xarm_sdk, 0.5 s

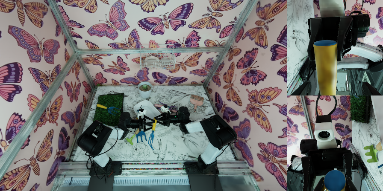R 269 -26 168, 1 100 -4, -8 -4 -100, 24. L 227 2 182, -2 -100 -2, 3 -2 100, 66. Camera -121 56 905, 63 1 -77, -1 -100 -1
right.set_servo_cartesian([268.6, -25.8, 167.7, -92.5, 4.6, -0.7])
right.set_gripper_position(233)
left.set_servo_cartesian([227.1, 1.6, 182.0, 91.2, 1.8, -1.4])
left.set_gripper_position(632)

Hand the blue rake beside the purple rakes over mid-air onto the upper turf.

right.set_servo_cartesian([271.6, -25.7, 181.4, -90.4, 0.5, -2.2])
right.set_gripper_position(0)
left.set_servo_cartesian([228.3, -5.5, 182.9, 90.2, 0.1, -1.9])
